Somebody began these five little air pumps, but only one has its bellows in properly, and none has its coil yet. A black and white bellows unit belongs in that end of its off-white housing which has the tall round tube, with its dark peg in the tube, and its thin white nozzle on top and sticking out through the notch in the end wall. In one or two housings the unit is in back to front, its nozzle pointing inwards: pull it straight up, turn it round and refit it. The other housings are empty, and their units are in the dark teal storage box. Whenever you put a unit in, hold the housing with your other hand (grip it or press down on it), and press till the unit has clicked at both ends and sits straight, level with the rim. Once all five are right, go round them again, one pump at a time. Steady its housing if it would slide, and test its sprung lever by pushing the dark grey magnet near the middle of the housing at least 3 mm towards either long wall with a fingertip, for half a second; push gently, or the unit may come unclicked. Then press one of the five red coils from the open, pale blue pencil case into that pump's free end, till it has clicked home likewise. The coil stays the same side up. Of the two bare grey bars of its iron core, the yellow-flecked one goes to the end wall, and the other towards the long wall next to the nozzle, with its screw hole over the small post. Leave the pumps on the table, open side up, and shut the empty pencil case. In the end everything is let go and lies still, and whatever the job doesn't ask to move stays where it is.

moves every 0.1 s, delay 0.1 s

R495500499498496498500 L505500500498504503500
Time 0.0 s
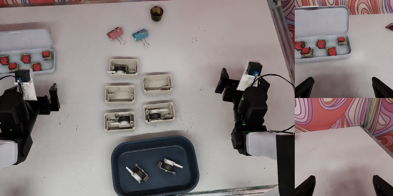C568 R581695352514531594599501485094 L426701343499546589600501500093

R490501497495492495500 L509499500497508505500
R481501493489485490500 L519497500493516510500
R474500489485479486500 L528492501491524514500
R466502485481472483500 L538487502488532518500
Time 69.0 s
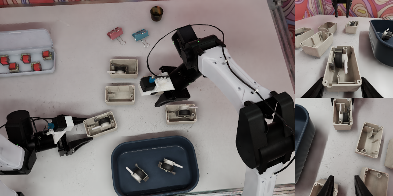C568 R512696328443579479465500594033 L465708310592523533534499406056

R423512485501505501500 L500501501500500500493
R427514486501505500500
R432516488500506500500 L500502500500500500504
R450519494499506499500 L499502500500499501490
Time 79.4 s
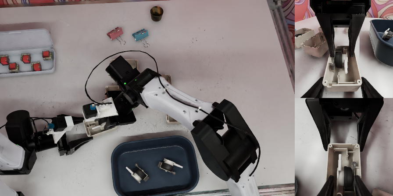C568 R477707315443579478464500593032 L465708311592523533534500406056

R501510499
R501510499 L500500500500500500490
R501510499
R501509499 L500500500500500500504
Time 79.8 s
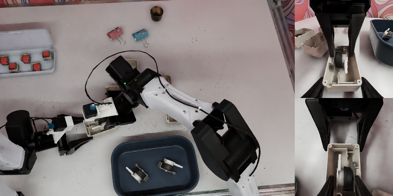C568 R477707315443579478464499593032 L465708311592523533534500406056

R501509499
R501509499 L500500500500500500490
R501507500
R501506501 L500500500500500500504
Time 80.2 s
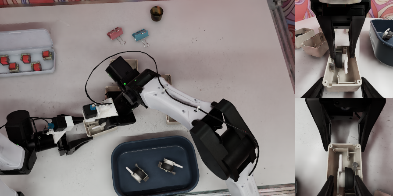C568 R477708315443579477463501593032 L465708311592523533534500406056

R501506501
R501505501 L500500500500500500490
R501505501
R501505502 L500500500500500500504
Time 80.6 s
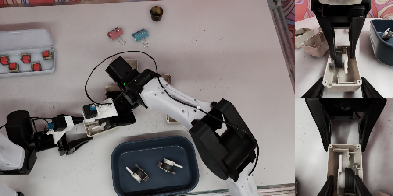C568 R477708315443578477463501593032 L465708311592523533534500406056

R501502502
R501500502 L500500500500500500490
R500495502
R500490503 L500500500500500500504
